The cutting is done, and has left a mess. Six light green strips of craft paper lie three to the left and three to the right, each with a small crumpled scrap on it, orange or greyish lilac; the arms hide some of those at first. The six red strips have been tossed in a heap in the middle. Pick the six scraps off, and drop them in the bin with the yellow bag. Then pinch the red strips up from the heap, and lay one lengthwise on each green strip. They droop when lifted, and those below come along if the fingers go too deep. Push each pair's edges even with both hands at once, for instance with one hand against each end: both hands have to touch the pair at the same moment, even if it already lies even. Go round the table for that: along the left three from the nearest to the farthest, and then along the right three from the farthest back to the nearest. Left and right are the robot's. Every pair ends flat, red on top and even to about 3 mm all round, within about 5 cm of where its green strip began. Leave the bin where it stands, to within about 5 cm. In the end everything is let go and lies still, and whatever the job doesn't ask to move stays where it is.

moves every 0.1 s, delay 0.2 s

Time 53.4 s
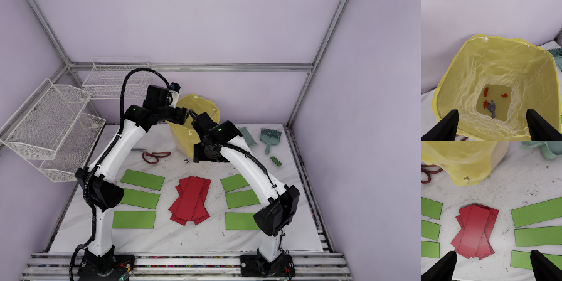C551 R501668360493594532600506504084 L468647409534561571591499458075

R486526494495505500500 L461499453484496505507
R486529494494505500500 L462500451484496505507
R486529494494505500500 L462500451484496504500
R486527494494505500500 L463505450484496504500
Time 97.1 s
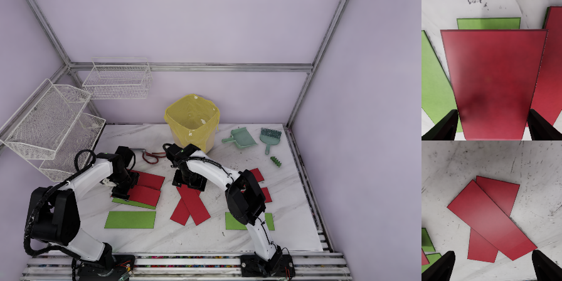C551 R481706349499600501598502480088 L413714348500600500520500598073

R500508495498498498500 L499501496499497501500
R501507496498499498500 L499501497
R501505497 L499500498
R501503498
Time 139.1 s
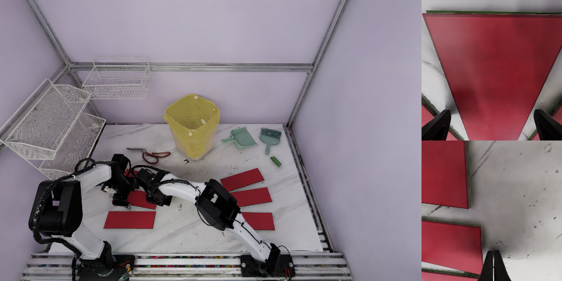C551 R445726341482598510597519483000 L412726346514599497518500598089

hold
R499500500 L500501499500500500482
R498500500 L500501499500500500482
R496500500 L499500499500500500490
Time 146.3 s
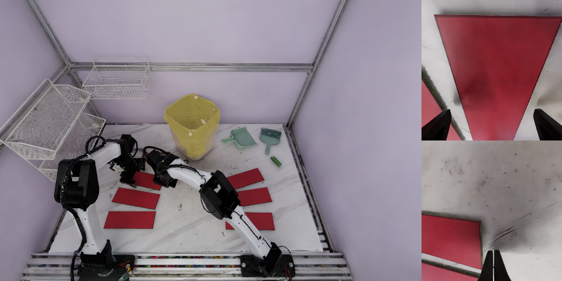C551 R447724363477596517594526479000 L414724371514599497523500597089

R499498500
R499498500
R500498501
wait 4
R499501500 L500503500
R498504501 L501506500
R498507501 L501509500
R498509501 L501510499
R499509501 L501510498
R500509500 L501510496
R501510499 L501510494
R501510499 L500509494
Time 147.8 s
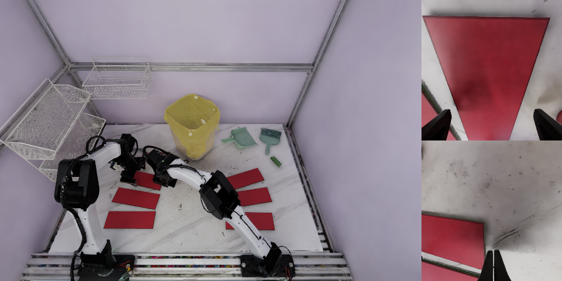C551 R447724364476595518594528479000 L415724373514599499523498597089

R501510499 L500509494
R502510499 L500508494
R502510499 L500505496
R502510499 L500502498
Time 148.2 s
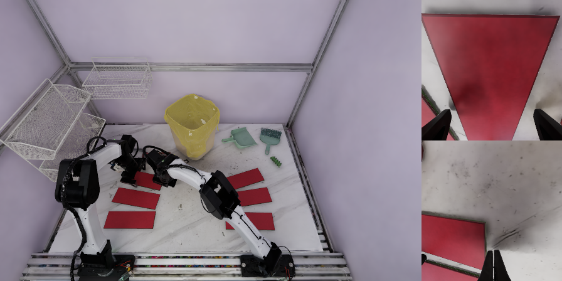C551 R446724364476595519594528479000 L415725372514599498523499597089

R502510498
R503510498
R503510498
R503509498
R501507499
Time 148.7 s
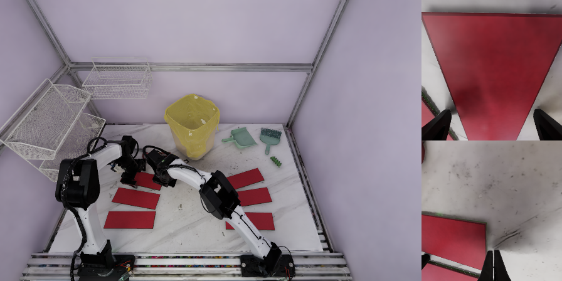C551 R446724364476595519594528479000 L415726371514599497523500597089

R501506499
R501505500
hold
hold
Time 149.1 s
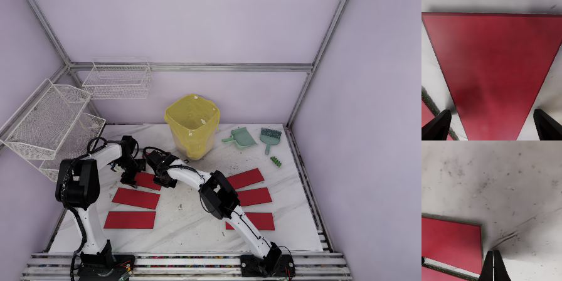C551 R447726364477596518594527479000 L415726371514599497523500597089

hold
hold
R498499500 L500500500500500500483
R497499501 L500500500500500500483
R495499501 L500500500500500500490
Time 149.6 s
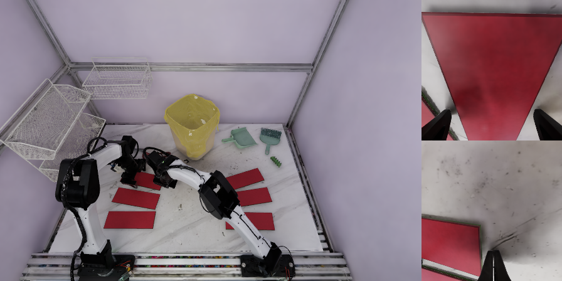C551 R447726364477596518594527479000 L415726371514599497523500597081

R494499502
R494499502
R495499501 L500498501
R495499500
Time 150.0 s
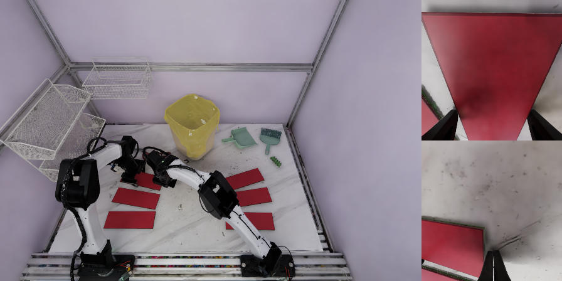C551 R446726365476595518594527479000 L415726371514599497523500597074

R495499499
R496499498
R497499498
R497499498
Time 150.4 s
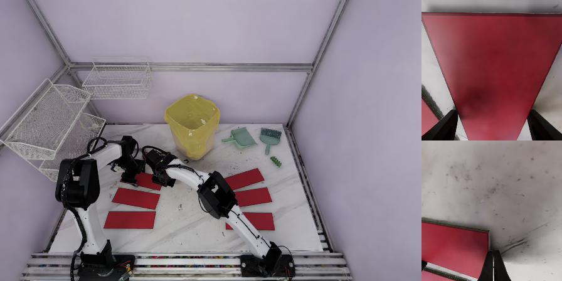C551 R445726365477596518594527479000 L415726371514599497523500597074

R497499498
R497499498
R497499498
R497499498
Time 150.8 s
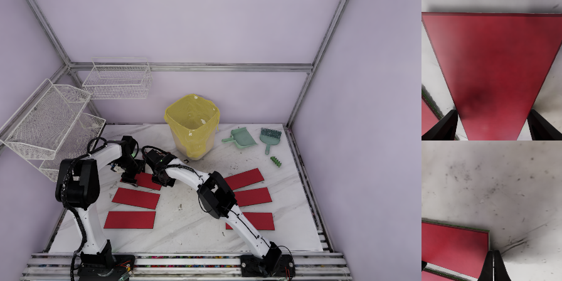C551 R445726365477596518594527478000 L415726371514599497523500597074

R497499498
R497499498
R497499498
R497499499
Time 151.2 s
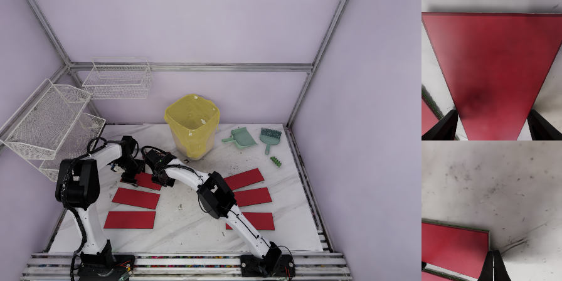C551 R445726365478596518594526478000 L415726371514599497523500597074

R498499499
hold
hold
hold
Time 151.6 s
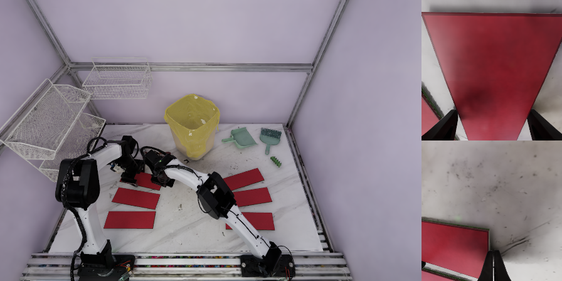C551 R444726365478596518594526479000 L414726371513599497523500597074

hold
R506494499
R512489498
R514481497 L501499500500500500519
R516473497 L501499500500500500519
R514465499 L500497501501500500511
R513456501 L499495501
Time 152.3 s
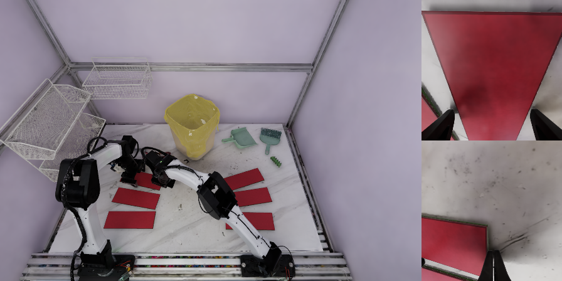C551 R445726363477596517594526479000 L415726371513599497523500597092

R520450497501505501514 L499485503504500499500
R526446493500509502508 L499475506508500499500
R536447489499513502510 L499467506507500499500
R542454488497515501500 L499460506507500500500
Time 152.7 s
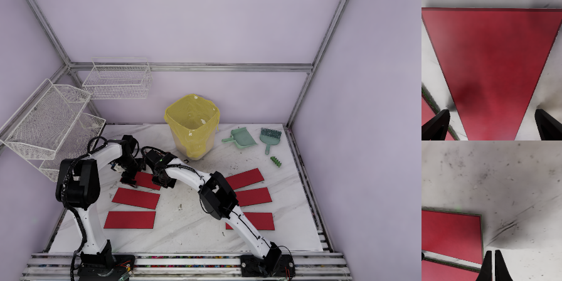C551 R448720361478597515594525477009 L415725372514599498523499597092

R546466491496515500510 L510466497506505500493
R550473495496516499507 L521475486506509500493
R552478498496515499509 L531483478505513501488
R552479498497515499506 L535488476505515501491
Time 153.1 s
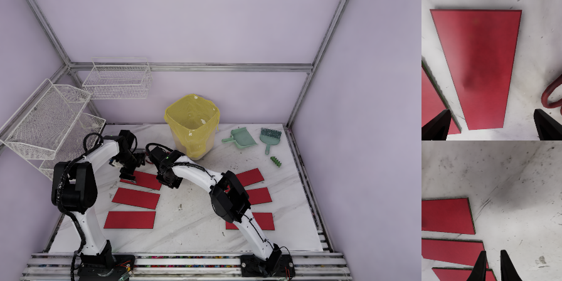C551 R456711356479597514591524466016 L417716374514599504525493597087

R551479500497513500508 L535492482506515501489
R550480500498513500506 L534494486507514501493
R550482502498512500508 L535494490507513501491
R550485502498511500505 L536494493508512501494
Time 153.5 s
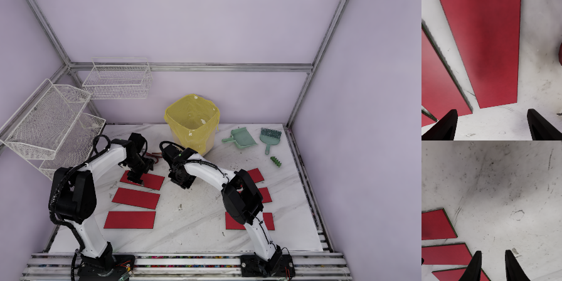C551 R472708355483598511585521452028 L431713365515599503541491591071

R549487503498511500508 L536494495508511500491
R549488503497511500506 L535495496508509501494
R549489502497511500508 L535495498508508501492
R549489501497511500506 L535495500508508501495
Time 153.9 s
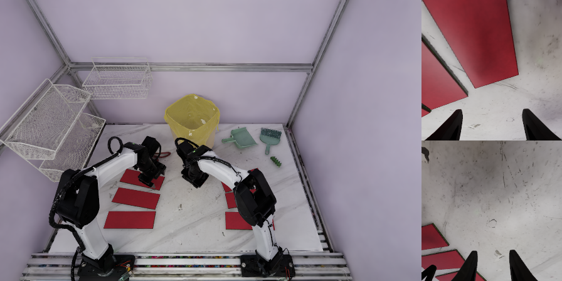C551 R484707356484598510580519443037 L443713361517599504552488584062

R550490499497510499508 L536495502508508500491
R549490498497510499505 L537496505508508500493
R549491498497509499507 L539498506508509501490
R549492497496508498505 L539502506508510501493
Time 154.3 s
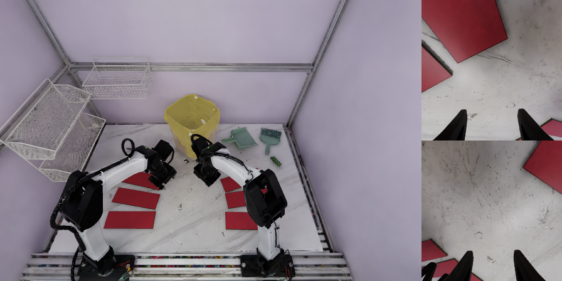C551 R496707359484598508573517433047 L456711358517598507562484577051

R549492497496508498507 L539502505507509501491
R549492497496507498505 L539501505507508501495
R549493496496507498508 L540500507507508501493
R548494497496507498506 L540501506507507501495
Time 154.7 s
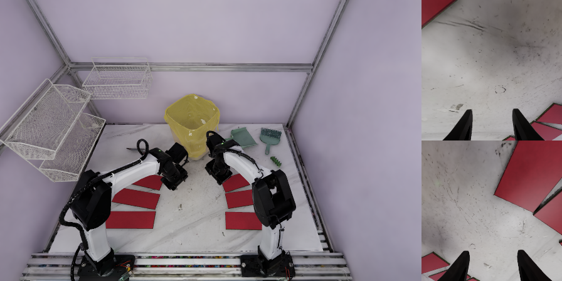C551 R511706361485599506564514424056 L472711356519598509571480567038

R547495498495508498509 L539502506507508501491
R546496498494509498506 L538503506507508501494
R545497500494509498510 L538503507507509501490
R543498503493510498507 L538504508507510501493
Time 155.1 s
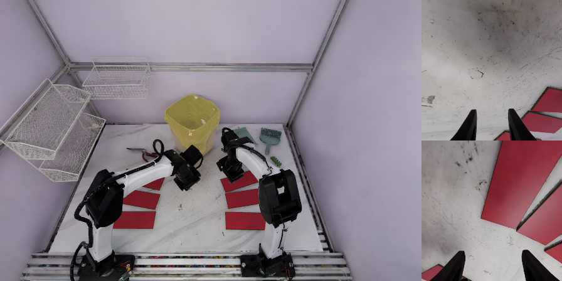C551 R522706364486599505556512418066 L484711355520597511577477560030

R540501508493510498510 L538505509507513502487
R538506510493510499506 L537506510508515502491
R536513507492509499509 L536507513508515503491
R532517504492509499507 L534508515507514503500
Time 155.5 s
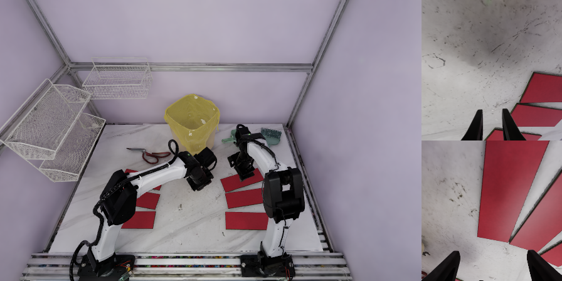C551 R535706368487599503545509411078 L498712356522597513583474550015

R523512500493506498500 L522507514506510503500
R517513498494506498506 L517509511506510503493
R514513497495506499505 L513510508505510503493
R513514497496507499500 L517509509506510502500
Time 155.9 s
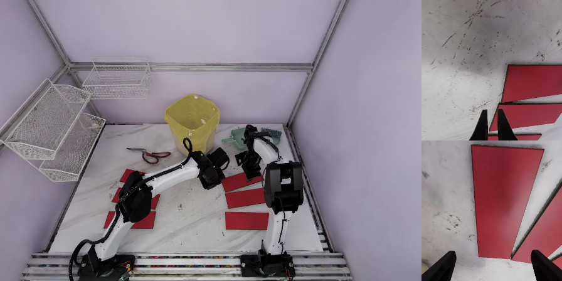C551 R543713371487599498537503407088 L510714358524596514588472538000

R512511496496506499500 L513508508505508502500
R510512494497504499500 L506510506504505502500
R509513491496503499500 L501511506504503502500
R508514490496502499500 L499513507504502501500
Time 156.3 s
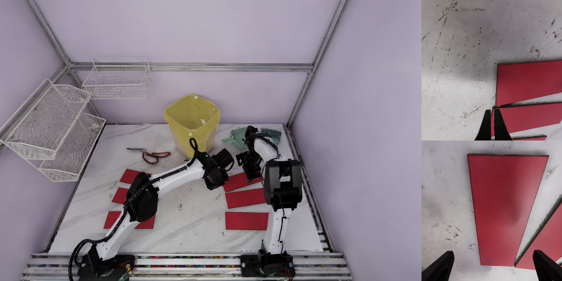C551 R544716373487599498534503406091 L515716358524596514591472531000

R508515489495502499500 L499515507504502501500
R508515489496502498500 L499517507504502501500
R508514489496502498500 L500514508504501500500
R508514489496502498500 L501514508504501500500
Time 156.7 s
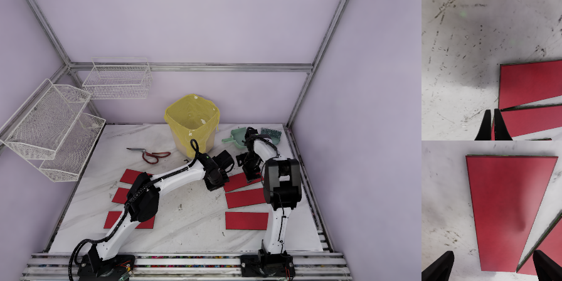C551 R544718373487599499533503406091 L514719358524596514591473530000

R508511490496502499500 L501512508504501500500
R508509489496502499500 L501509508504501500500
R508506489495502499500 L500509508504501501500
R508505488495502499500 L499509507503501501500
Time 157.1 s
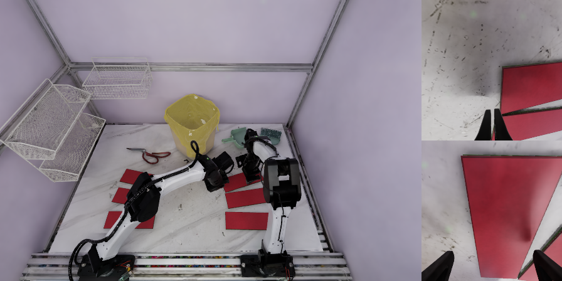C551 R544721373487599499533503406091 L515720358524596514591473530000

R508504488495502499500 L499509507503501501500
R508504488495502498500 L499508506503501501500
R507503489496502499500 L498506505
R505502490496501499500 L499502504
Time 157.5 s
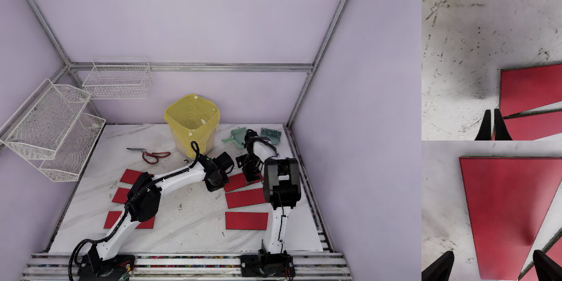C551 R544722373487599499533503406091 L515721359524596516592472529000

R503501493 L500499502
R501499497
hold
hold
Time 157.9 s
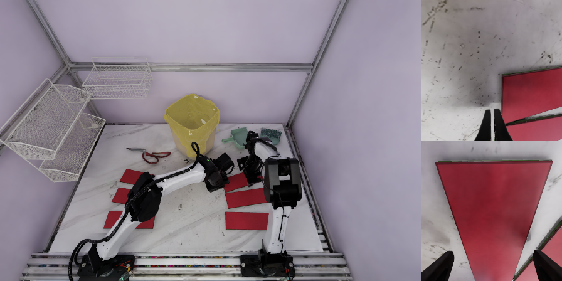C551 R546722371487599495531499405091 L515723360524596517592472528000

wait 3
R500502501 L499502500
R500505501 L499505501
R500508501 L500507501
R499511501 L501508501
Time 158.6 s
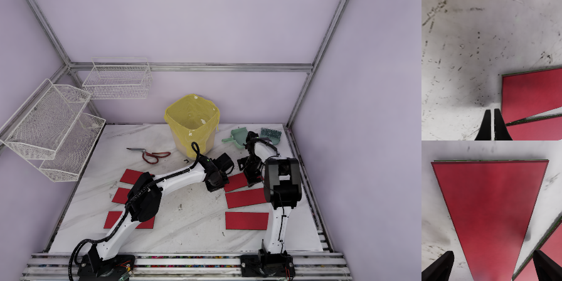C551 R546723370487599494531499405091 L515723360524596517592472528000

R499511502 L501509501
R499510502 L500509500
R499508503 L500507500
R500506503 L501505500
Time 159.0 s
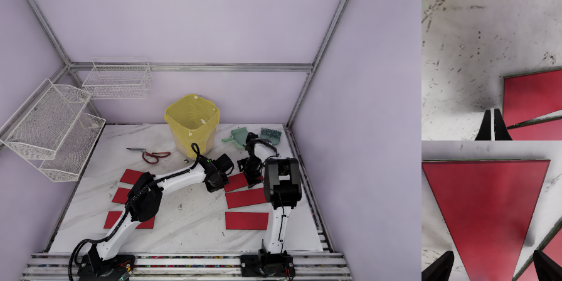C551 R546724370487599494531498405091 L515725360524596518592472528000

R500505503 L501504501
R500505502 L501504500
R499505502 L500504500
R500504502 L500503500
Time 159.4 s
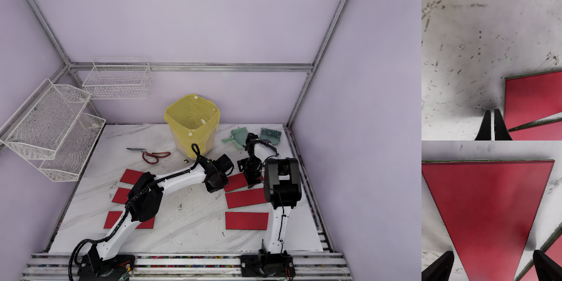C551 R546725370487599495531499405091 L515725360524596518592472528000

R500502501
hold
hold
hold
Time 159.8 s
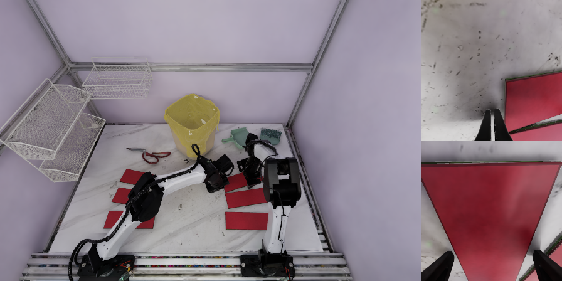C551 R546726370487599495531499405091 L515726360524595518592472527000

R500500501501501500480 L501500500
R500500501501501500480 L503500501
R500500499500500500489 L504500501
R500500498 L506500502
R500499498 L505500501
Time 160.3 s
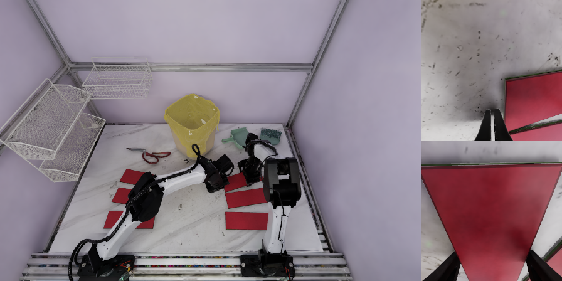C551 R546726371487599496531500405074 L515726360524595518592472527000

R500498498 L505500501
R500498498 L505500500
R500498498 L505500501
R500498498 L504500500
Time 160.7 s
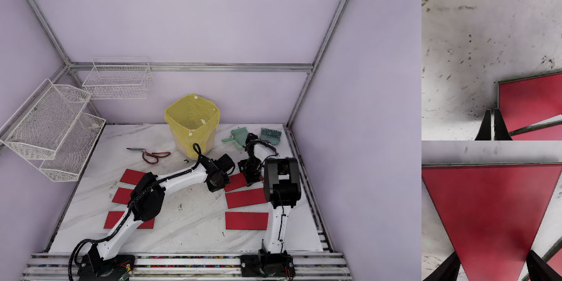C551 R546726371487599496531500405074 L517726361524595518592471527000

R500498498 L503500500
R500498498 L503500500
R500498498 L503500501
R500498498 L503500501
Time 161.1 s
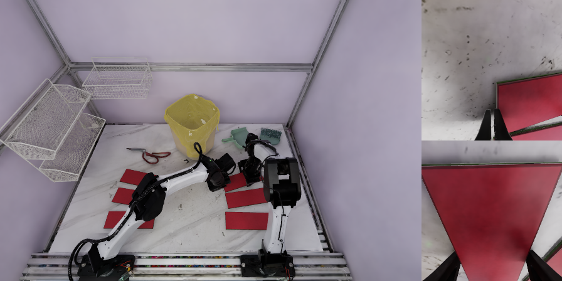C551 R546726371487599496531500405074 L517726362524596517592472528000

R500498498 L503500501
R500498498 L503500501
R500498498 L503500501
R500498498 L503500501
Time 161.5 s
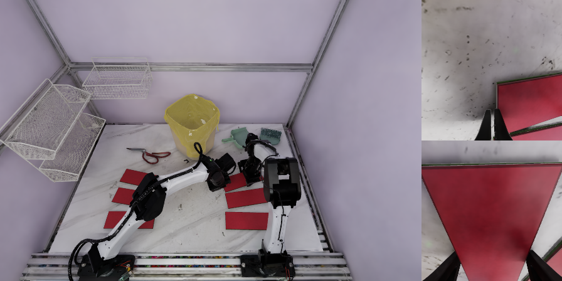C551 R546726371487599496531500405074 L517726362523596517592473528000

R500498498 L503500501
R500498498 L502500501
R500498498 L502500501
R500499499 L502500501
R500498499 L497495499
R500498499 L491491497
R499498500500500500518 L489483496
R499498501501500500518 L487476495
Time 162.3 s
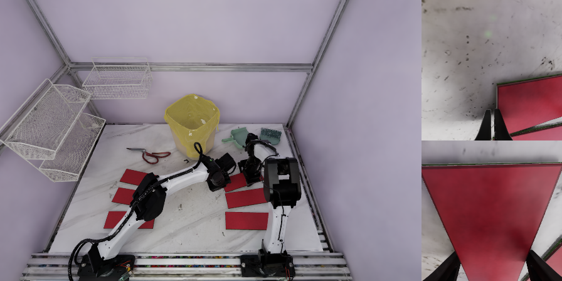C551 R546726370488599495531499405074 L517726362523596517592473528000

R498496504503500501511 L487469494
R498495509505500501500 L486462493
R498485512508500501500 L488453488498502502500
R497475515512500502500 L491444484499503502500
